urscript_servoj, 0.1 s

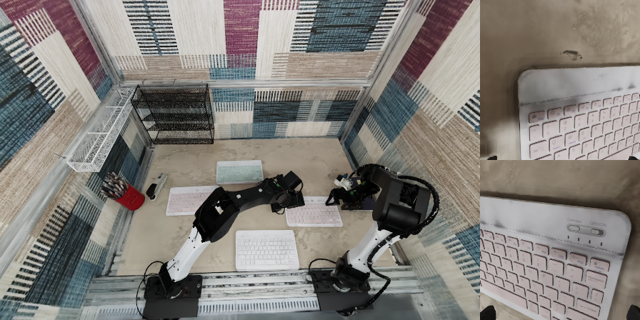R joints -26 107 69 -62 -23 -27, 285 -377 47, 1 43 -90, -3 -90 -43, 93. L joints -56 132 105 -33 7 -59, 295 -171 49, 15 -47 -87, -2 -88 47, 93. Camera -114 66 884, 63 -2 -78, -3 -100 0
servoj([-0.4611, 1.8611, 1.2092, -1.0875, -0.4041, -0.4750]) # right
rq_move(0) # right
servoj([-0.9741, 2.3082, 1.8309, -0.5840, 0.1239, -1.0214]) # left
rq_move(0) # left

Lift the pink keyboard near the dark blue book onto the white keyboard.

servoj([-0.4760, 1.8591, 1.1745, -1.0568, -0.4033, -0.4813]) # right
servoj([-0.9811, 2.2989, 1.7828, -0.5460, 0.1247, -1.0198]) # left
